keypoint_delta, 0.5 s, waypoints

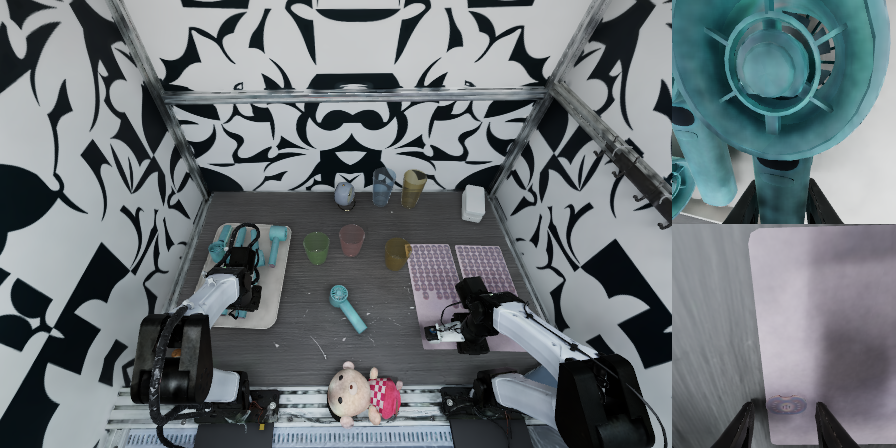R 349 868 270, 0 100 0, -2 0 100, 41. L -272 847 378, -20 96 21, 98 21 -2, 31. Camera 887, 0 78 62, 100 0 0

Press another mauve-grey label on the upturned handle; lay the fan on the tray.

R500500500500500495500501504 L500520505488497498513502497
